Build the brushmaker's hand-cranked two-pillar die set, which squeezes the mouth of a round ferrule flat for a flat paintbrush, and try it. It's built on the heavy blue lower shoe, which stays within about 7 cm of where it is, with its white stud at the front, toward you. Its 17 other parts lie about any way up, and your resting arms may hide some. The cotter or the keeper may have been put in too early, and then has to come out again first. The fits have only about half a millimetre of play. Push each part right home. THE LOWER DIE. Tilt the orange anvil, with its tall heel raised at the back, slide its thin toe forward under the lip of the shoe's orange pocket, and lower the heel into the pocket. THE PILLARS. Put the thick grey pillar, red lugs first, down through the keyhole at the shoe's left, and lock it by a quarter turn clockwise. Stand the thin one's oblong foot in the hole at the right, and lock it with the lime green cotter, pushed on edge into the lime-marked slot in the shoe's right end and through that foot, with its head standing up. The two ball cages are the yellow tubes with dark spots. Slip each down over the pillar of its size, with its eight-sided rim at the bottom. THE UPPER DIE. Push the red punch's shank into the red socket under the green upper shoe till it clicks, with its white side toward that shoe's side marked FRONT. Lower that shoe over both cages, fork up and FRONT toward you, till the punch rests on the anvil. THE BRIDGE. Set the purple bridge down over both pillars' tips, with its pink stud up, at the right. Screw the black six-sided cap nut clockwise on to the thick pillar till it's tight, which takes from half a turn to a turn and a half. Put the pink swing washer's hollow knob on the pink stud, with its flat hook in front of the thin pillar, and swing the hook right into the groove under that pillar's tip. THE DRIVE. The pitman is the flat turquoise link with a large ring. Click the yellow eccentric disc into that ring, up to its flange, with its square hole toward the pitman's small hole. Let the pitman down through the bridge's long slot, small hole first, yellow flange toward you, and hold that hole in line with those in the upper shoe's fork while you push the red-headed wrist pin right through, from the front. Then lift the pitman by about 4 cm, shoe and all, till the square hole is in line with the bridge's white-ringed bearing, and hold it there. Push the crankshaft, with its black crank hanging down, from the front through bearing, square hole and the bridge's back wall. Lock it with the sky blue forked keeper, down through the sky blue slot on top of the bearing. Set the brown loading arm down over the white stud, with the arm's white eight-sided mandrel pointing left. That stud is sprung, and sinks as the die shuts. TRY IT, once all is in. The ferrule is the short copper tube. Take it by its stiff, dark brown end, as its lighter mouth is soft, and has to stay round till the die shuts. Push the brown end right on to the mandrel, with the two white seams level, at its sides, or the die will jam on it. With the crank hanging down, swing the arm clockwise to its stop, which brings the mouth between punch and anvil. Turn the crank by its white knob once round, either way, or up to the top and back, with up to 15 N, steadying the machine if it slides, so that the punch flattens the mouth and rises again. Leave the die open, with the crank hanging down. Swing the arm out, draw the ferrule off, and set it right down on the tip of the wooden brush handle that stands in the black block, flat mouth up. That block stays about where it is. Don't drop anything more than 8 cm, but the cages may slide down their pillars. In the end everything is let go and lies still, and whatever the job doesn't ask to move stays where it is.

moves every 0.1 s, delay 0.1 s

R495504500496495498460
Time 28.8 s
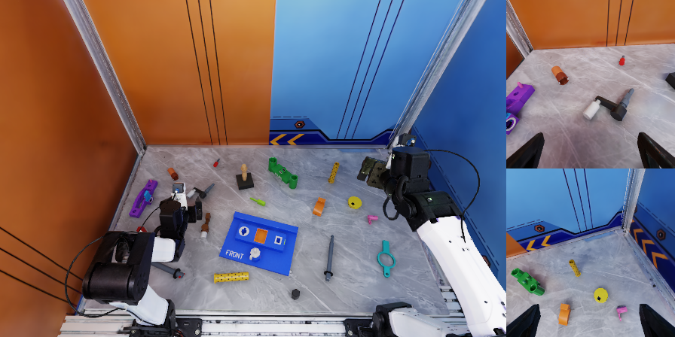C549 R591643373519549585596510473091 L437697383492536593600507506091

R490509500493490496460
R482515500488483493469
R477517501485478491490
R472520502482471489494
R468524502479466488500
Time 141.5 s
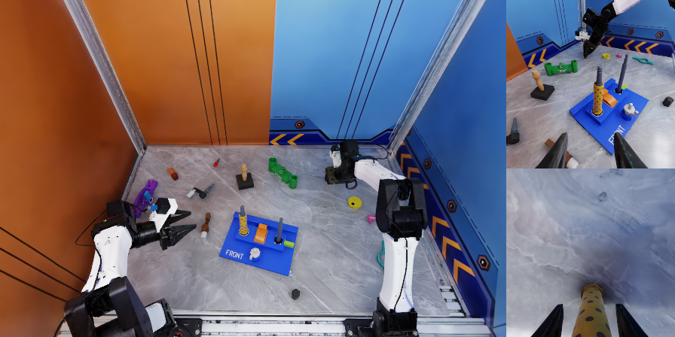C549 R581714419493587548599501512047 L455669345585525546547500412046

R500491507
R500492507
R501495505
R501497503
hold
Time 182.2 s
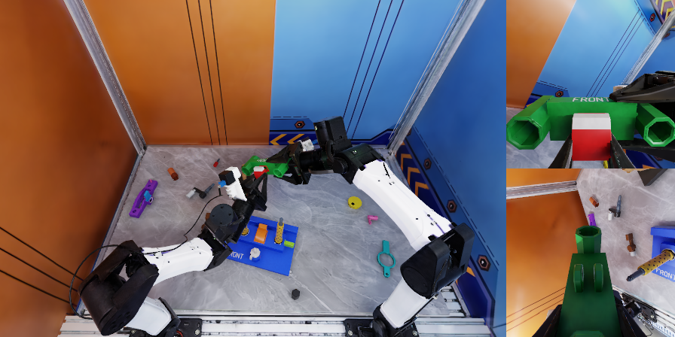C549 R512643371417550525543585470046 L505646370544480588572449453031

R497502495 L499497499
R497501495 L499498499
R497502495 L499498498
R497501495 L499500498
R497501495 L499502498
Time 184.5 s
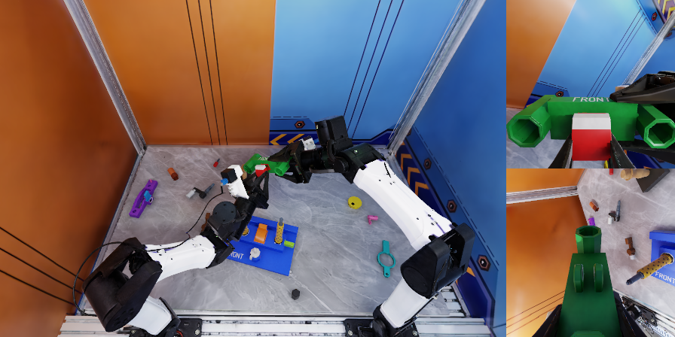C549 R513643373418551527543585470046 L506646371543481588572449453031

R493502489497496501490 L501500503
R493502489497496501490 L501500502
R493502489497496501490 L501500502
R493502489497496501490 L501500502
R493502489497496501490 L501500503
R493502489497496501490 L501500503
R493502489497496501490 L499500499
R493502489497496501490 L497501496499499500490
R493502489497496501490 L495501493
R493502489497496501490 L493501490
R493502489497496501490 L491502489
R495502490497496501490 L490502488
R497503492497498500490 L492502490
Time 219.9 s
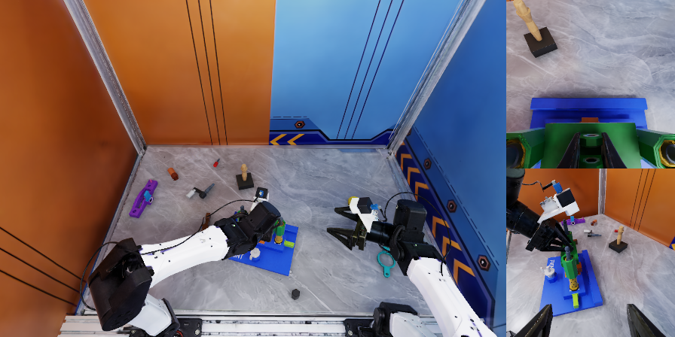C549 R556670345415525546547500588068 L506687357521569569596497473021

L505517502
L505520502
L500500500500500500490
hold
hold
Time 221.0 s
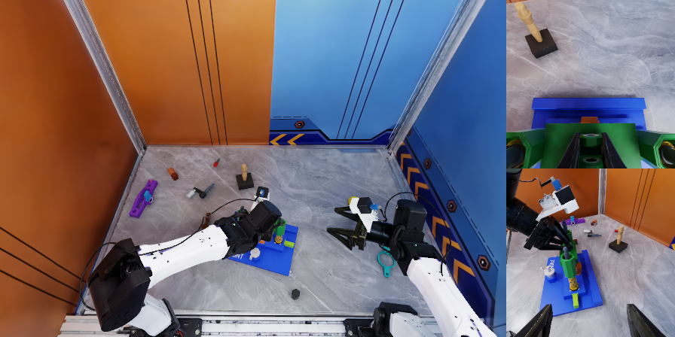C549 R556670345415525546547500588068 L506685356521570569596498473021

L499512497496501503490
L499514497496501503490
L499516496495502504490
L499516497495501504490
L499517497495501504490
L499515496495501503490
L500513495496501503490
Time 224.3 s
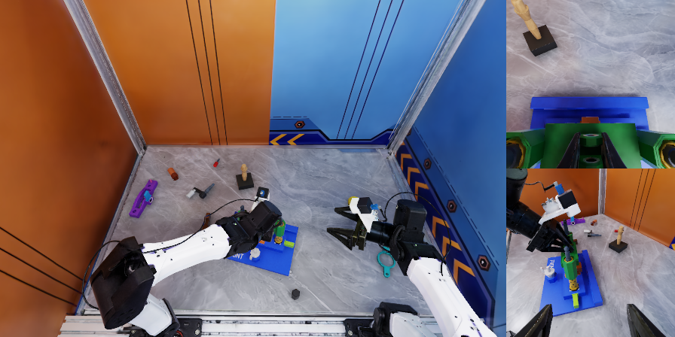C549 R556670345415525546547500588068 L506687357520571568596498473021

L497505497
L497503497
L497502497
L497502497
L497502497
L497502497
L498502497
L498505497
L498508498499500501490
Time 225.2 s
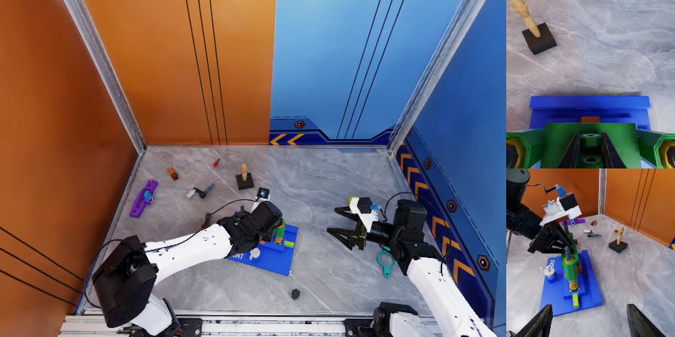C549 R556670345415525546547500588068 L506688357519572567596499473021

L498511499
L498513499500500500490
L499516499
L500518499
L500515500
L500513501
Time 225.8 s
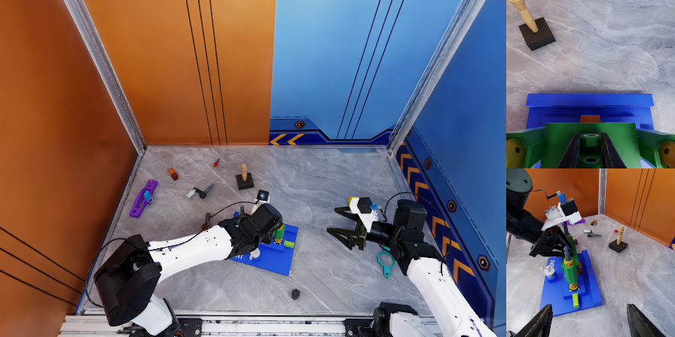C549 R556670345415525546547500588068 L506692356519572566596499473022

L500511502502500499490
L500512502
L500512502
L501511502
L501510503503500499490
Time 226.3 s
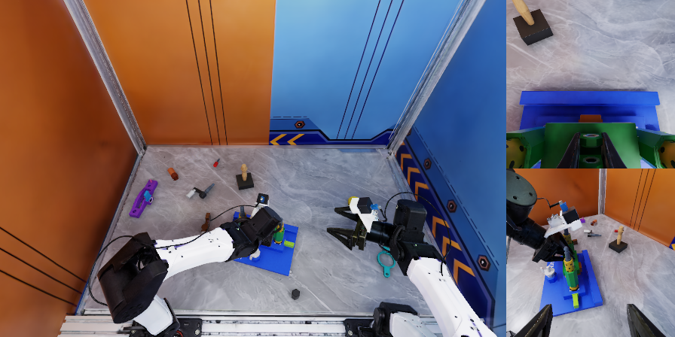C549 R556670345415525546547500588068 L506696356519572566596499474021

L501508503503500499490
L501504503503500498490
L501501503503500499490
L501501503503500499490
L501501503503500499490
L501501503503500499490
L501501503503500499490
L501501503503500498490
L501501503503500499490
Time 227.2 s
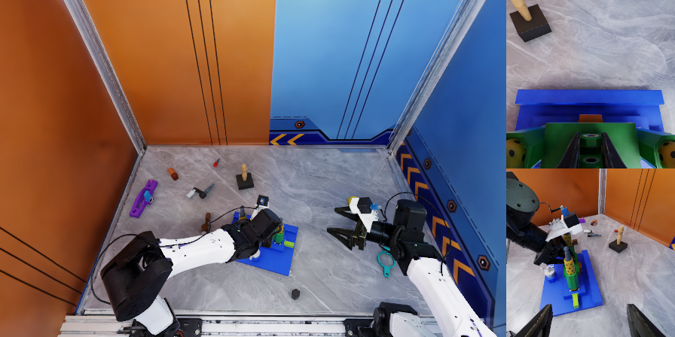C549 R556670345415525546547500588068 L506698356519572566596498473021

L501501502503500499490
L501501502503500499490
L501502502
L501501502
L501501503
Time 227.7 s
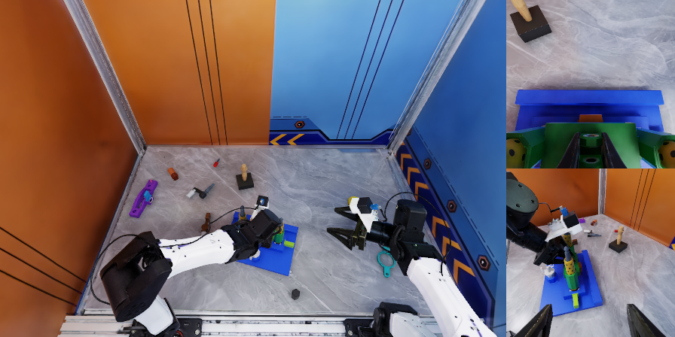C549 R556670345415525546547500588068 L506698356520572567596498473021

L501502503
L500502500500500500521
L498503498498500501521
L498503499498500501518
L499499502
L496495498500498501500
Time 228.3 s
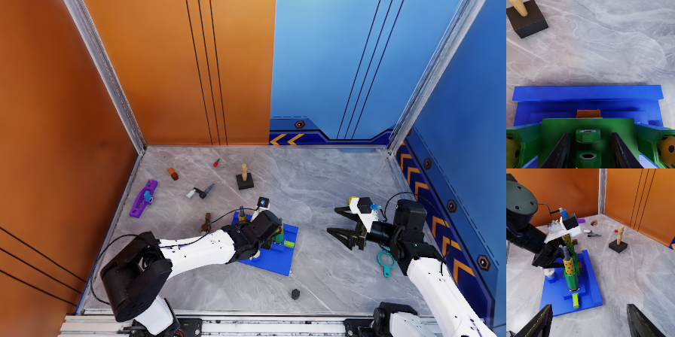C549 R556670345415525546547500588068 L506699355520574565596499472041

L493491493
L490484486500497502500
L488477481500497501500
L489467478502496500500
L490457480504494498500
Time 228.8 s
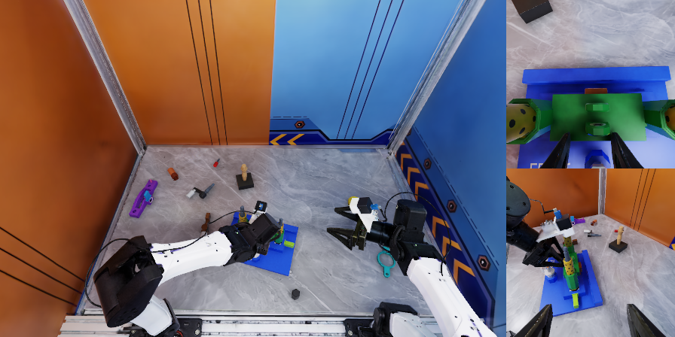C549 R556670345415525546547500588068 L502699348514580559596504472041

L488437490507489492500
L486419500510485488500
L481409518512479483500
L475410528513475482500
L463418540513470482500
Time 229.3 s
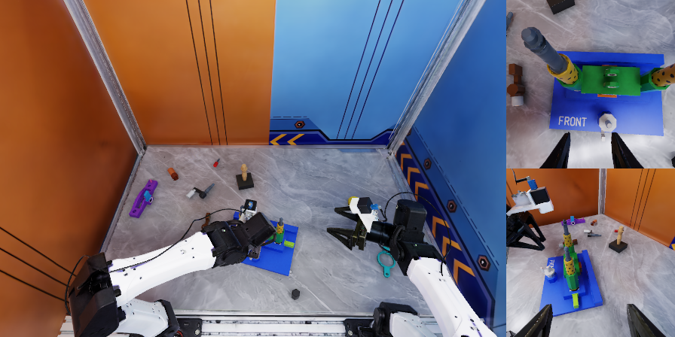C549 R556670345415525546547500588068 L493682340508582556598503482041

L456422546513468482500
L448428551514464483500
L445430553515462484500
L441443555515460487500
L439456558514458491500
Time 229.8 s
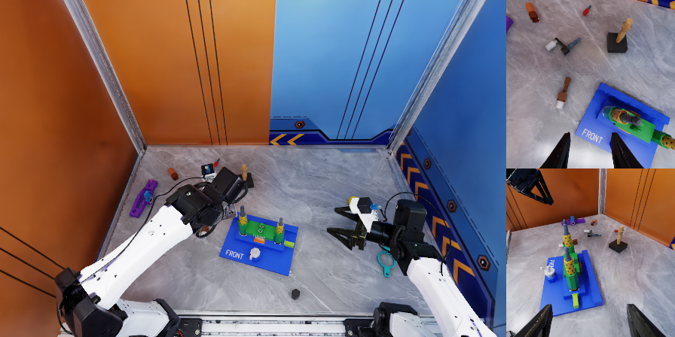C549 R556670345415525546547500588068 L474662353495580559598492520041

L435473560512457496500
L434482561512457499500
L434493560512459503500
L434500559512460505500
L435508555512463507500
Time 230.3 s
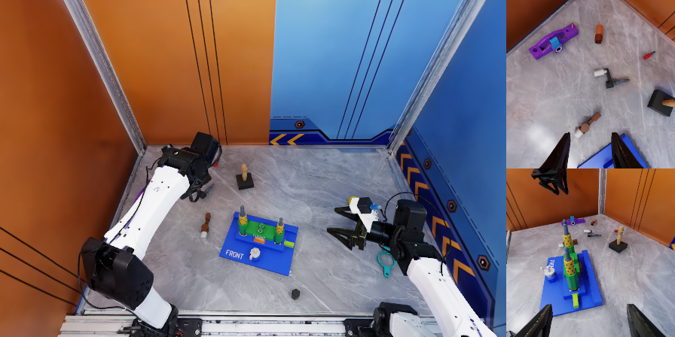C549 R556670345415525546547500588068 L446662373463582543570495571041

L435513554513465508500
L436520549514469509500
L438525547514472510500
L446529542515476509500
L452531542517480509500
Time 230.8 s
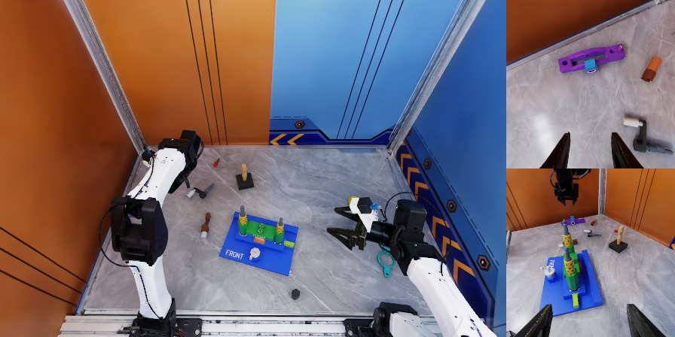C549 R556670345415525546547500588068 L422681385443581516537508593041

L463529536518485509500
L469529532518489509500
L477526526516492508500
L482522525516494508500
L486513522515496507500
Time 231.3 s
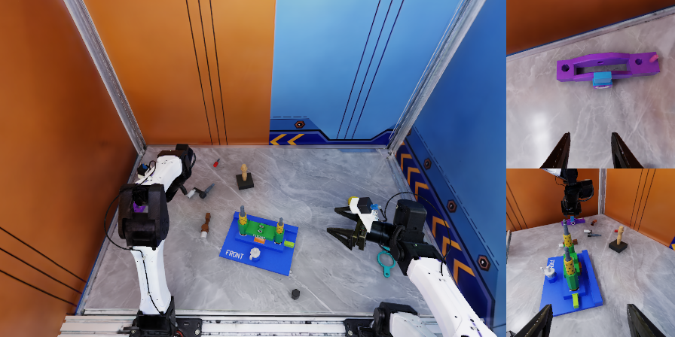C549 R556670345415525546547500588068 L412701387439579505523511597041

L488506520514497507500
L488496522514497507500
L488491524515497507500
L488488524515498507500
L489487523514498507500
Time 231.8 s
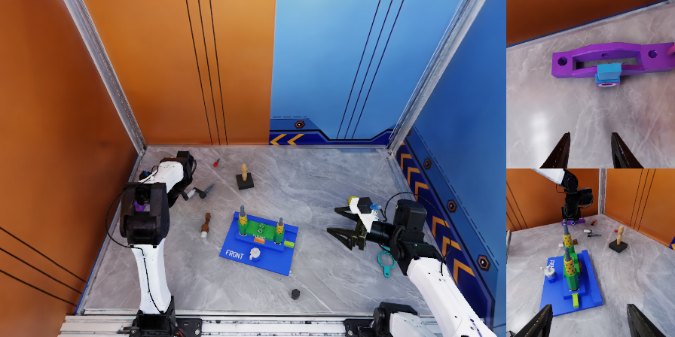C549 R556669345415525546547500588068 L411707386439579504522511597041

L489487522514498507500
L489485523514498507500
L490486521513498506500
L493488518511498505500
L496490515509499503500
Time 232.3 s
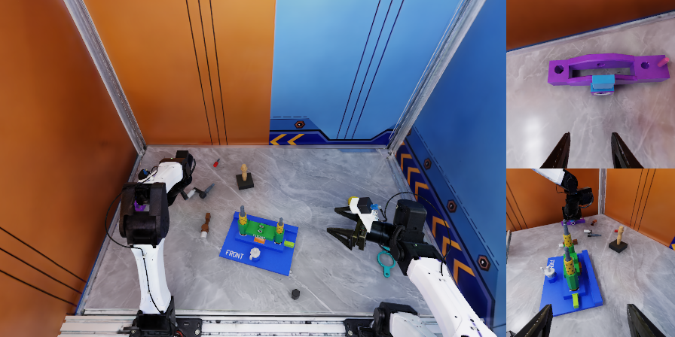C549 R556669345415525546547500588068 L409706388435576508520507598041

L499493512507500501500
L500494508504500500500
L501496505
L501497502
hold
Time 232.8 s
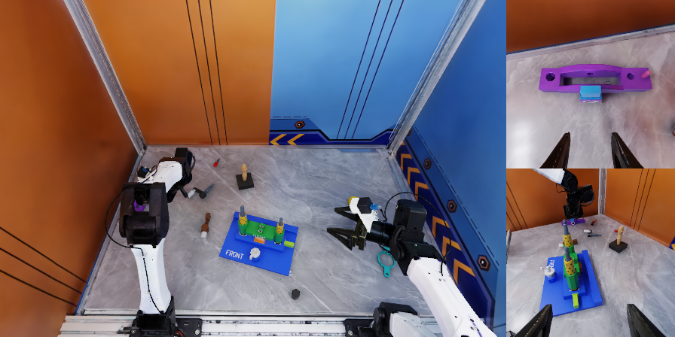C549 R556669345415525546547500588068 L408704392433573513519501598041

L501501498
L501501498
L501501498
hold
hold
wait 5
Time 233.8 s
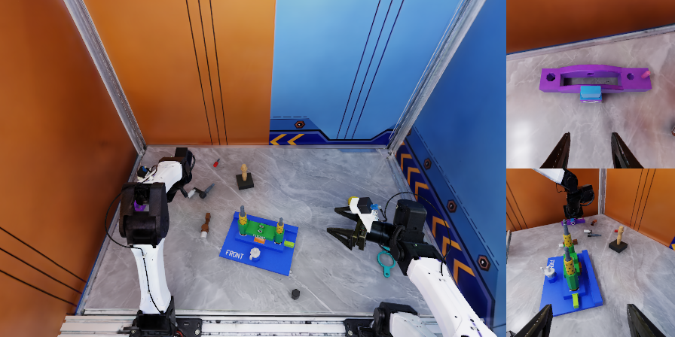C549 R556669345415525546547500588068 L408704392433573512519501598041

hold
L496504504502501500515
L492507508503501501515
L484515510503502501508
L478523509
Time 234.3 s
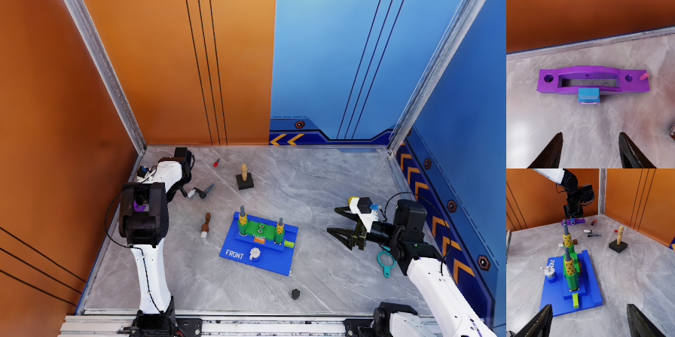C549 R556669345415525546547500588068 L407704393433573514519499598055

L476528506499502502500
L479531505
L484529504498502501500
L487525504
L488522503498502500500
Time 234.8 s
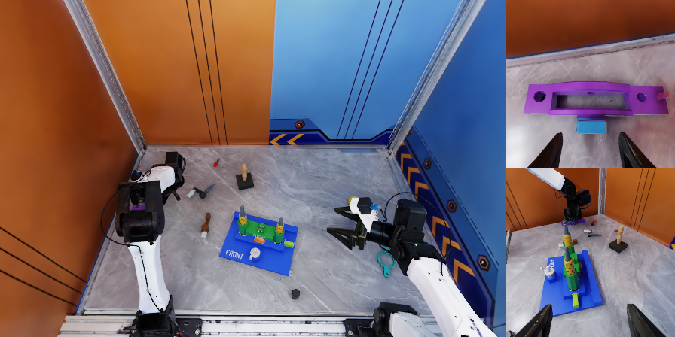C549 R556669345415525546547500588068 L399711393432572513518499598055

L489521501497502500500
L493519500497502500500
L497516499497502499500
L500514499498502499500
L500513499
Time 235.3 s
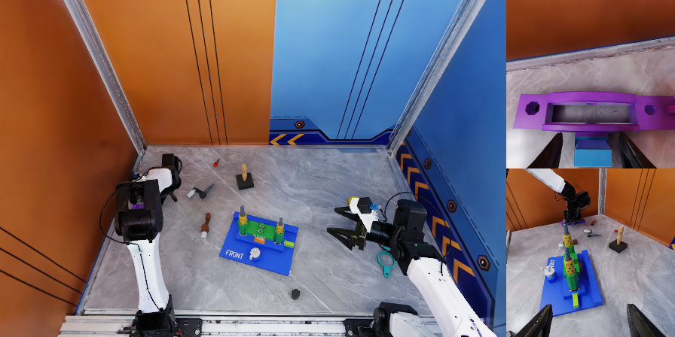C549 R556669345415525546547500588068 L396713394432572513518499598055

L500513499498502500500
L500512499497502500500
L500510499
L500507500
L500503500
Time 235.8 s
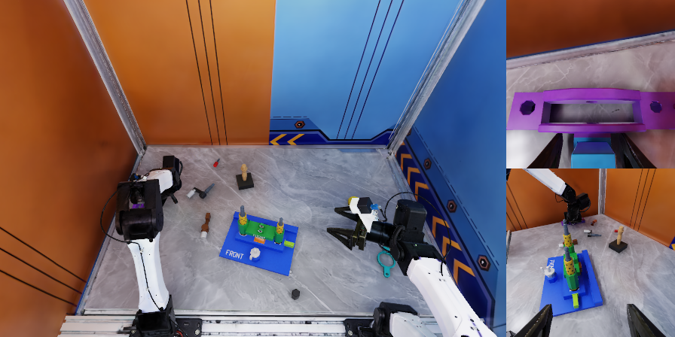C549 R556669345415525546547500588068 L396716394432572513519501598055

hold
hold
hold
hold
L500500499500499500460
L500500499500500500460
